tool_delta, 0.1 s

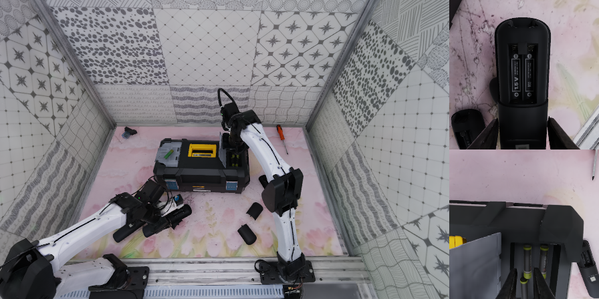R 53 695 528, -6 96 28, 100 5 4, 16. L -214 819 265, 25 96 13, 53 -2 -85, 49. Camera 896, 2 80 60, 100 -2 0

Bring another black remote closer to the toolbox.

R503501495499502500499 L534515503505504493481
